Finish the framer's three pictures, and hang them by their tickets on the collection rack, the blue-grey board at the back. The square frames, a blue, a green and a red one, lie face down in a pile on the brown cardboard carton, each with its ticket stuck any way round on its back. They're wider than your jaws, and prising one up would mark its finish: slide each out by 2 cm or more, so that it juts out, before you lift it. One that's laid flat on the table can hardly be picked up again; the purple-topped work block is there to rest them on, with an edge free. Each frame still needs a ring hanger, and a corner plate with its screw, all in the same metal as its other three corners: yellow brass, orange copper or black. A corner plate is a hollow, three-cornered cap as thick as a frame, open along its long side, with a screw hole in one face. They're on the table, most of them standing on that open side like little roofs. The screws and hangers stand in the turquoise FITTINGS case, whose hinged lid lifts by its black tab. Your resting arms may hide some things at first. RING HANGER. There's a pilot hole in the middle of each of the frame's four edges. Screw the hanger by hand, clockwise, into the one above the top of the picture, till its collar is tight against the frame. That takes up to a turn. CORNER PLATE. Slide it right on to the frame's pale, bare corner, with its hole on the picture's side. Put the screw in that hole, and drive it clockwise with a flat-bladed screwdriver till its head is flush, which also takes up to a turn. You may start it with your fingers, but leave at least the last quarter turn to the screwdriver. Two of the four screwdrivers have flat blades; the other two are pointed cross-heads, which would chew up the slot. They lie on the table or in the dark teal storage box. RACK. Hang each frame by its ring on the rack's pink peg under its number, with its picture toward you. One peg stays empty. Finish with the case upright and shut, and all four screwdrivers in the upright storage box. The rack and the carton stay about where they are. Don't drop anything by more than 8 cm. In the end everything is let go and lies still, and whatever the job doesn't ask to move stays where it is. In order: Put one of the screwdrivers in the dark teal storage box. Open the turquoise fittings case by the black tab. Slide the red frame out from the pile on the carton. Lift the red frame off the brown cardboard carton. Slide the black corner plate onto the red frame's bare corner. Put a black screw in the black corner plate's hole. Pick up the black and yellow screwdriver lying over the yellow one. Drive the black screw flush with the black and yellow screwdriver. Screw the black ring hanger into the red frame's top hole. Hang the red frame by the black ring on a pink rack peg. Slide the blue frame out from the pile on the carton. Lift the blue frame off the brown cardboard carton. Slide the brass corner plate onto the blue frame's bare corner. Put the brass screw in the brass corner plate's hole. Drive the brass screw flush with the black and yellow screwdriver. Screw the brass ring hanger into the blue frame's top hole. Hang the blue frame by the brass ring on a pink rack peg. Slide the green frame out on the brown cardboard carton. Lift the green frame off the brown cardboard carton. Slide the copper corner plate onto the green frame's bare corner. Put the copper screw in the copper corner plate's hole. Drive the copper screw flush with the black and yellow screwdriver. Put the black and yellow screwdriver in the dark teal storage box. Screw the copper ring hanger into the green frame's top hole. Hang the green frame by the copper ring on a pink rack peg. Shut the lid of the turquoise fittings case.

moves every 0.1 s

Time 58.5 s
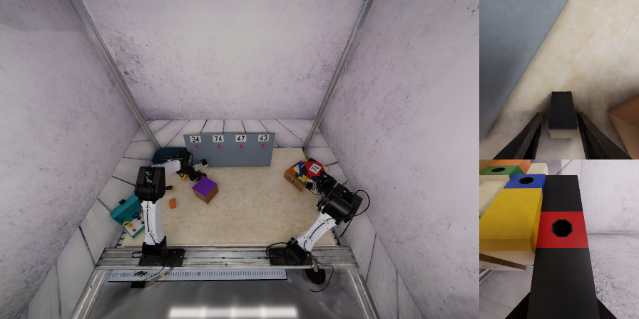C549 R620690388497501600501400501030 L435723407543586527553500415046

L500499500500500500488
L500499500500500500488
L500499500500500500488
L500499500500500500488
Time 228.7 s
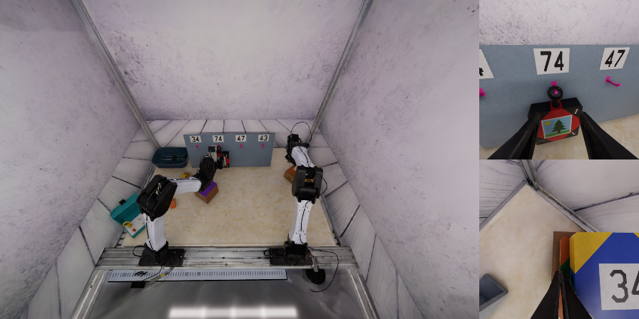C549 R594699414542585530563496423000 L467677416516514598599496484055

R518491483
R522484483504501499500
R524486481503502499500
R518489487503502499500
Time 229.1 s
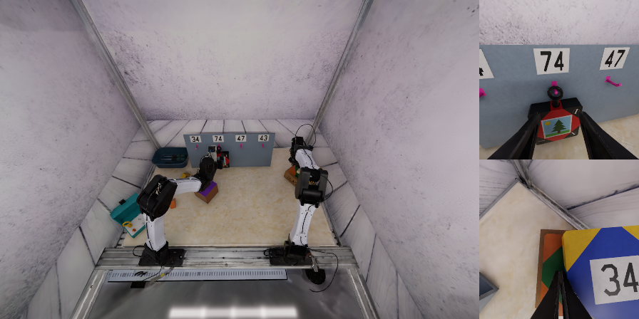C549 R598698408542586530563497422000 L467677416516514598599496484055

R512491494503501499500
R508492500503501499500
R506493500
R506492500
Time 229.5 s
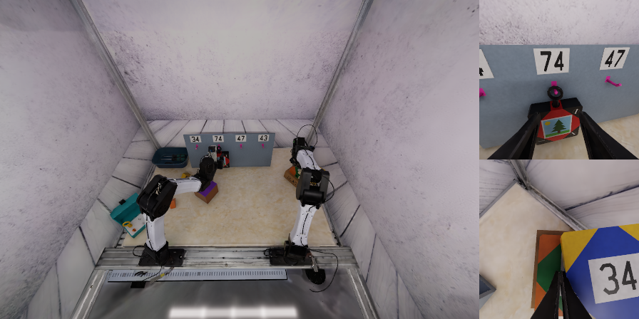C549 R599698407542585531563497423000 L467677416516514598599496484055

R506492500
R506493499
R505494499
R503496499
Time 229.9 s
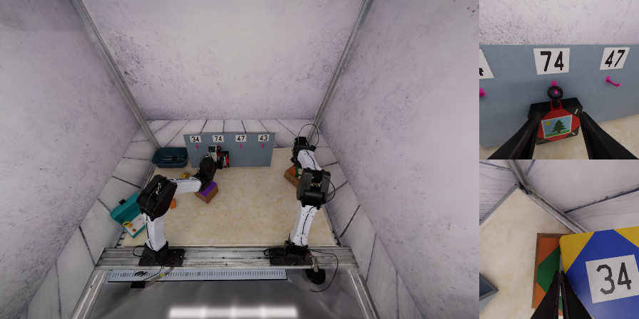C549 R600696408542585533563499422000 L467677416516514598599496484055

R502499499
hold
hold
R500502499
R500502499
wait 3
R499492499
R498484499498500500500
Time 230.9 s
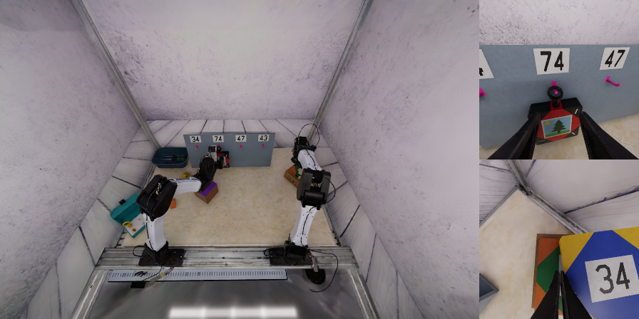C549 R601695407542585532562498422000 L467677416516514598599496484055

R498475499
R497467501498500500500
R499464507502502499500
R500465511505504498500
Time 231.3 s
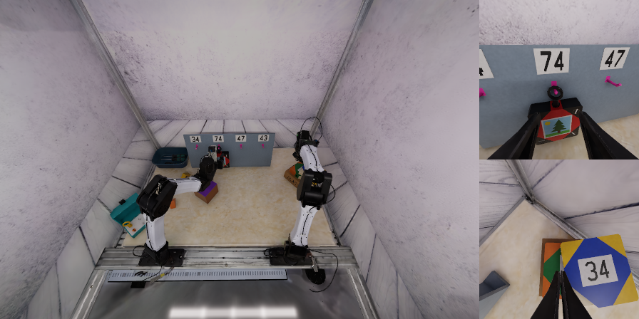C549 R601684409543583535562501421000 L467677416516514598599496484055

R504476512512510497500
R506486511517515496500
R502493498523521495500
R498485489529524494500
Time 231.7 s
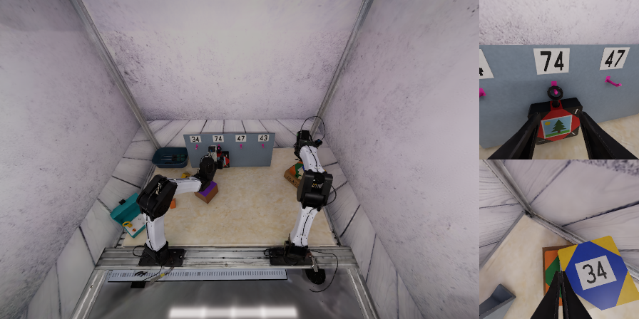C549 R603683407552578536550507414000 L467677416516514598599496484055

R491472480536525493500
R490461480543526493500
R488461479549525495500
R487466479552523498500
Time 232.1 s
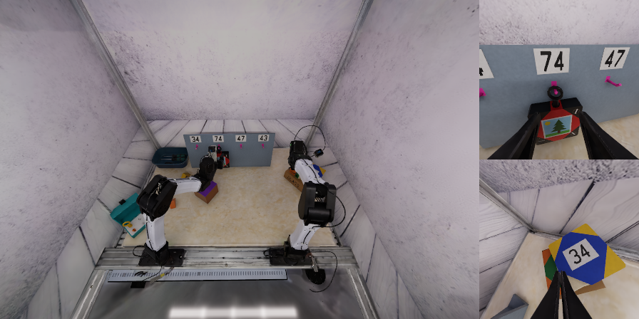C549 R599678396565560546532533411000 L467677416516514598599496484055

R486476482553520501500
R486482485554517504500
R488487491553513506500
R490490495552510508500
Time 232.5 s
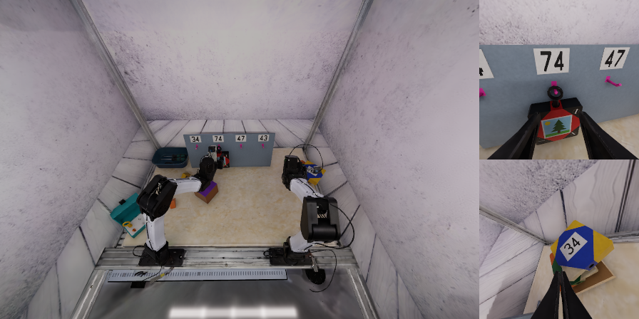C549 R595679387572539557519568429000 L467677416516514598599496484055

R494490499550508509540
R495490500548506509540
R499491499546505509540
R501496498544504509525
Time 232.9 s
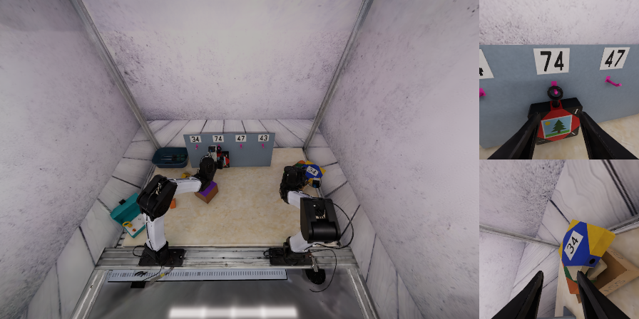C549 R595681383574521564509591460052 L467677416516514598599496484055

R506506495538504509518
R511511491535505509505
R516515489529506508500
R519519487524507507500
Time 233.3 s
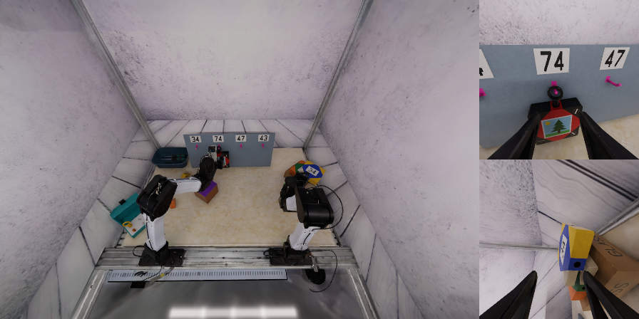C549 R598690379577511563500599483064 L467677416516514598599496484055

R515519489516506505500
R511518490510504504500
R505509496508502502500
R502504499505501501500
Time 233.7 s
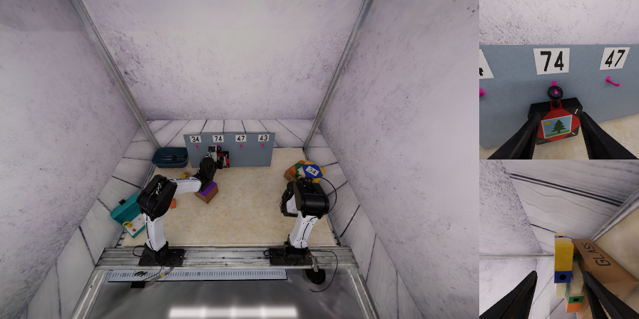C549 R602695375580508559496600492064 L467677416516514598599496484055

R500502502504500501500
R499503502
R499504502
R499505502
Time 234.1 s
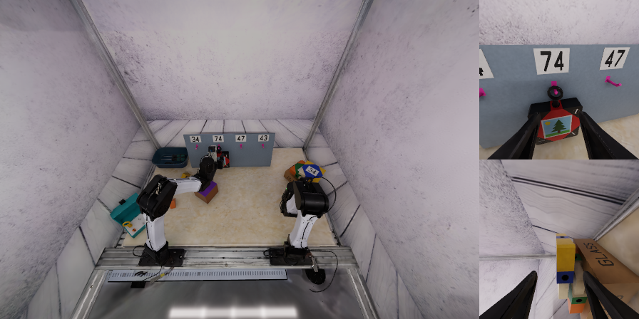C549 R602694375580507559496600495064 L467677416516514598599496484055

R499505502
R499504502
R499501502
R499500502
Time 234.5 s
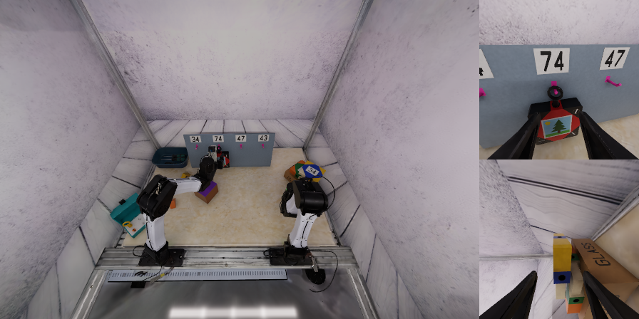C549 R602696375580507559495600494064 L467677416516514598599496484055

R499500502
R499500502
R499500502
R499499502
R500499502
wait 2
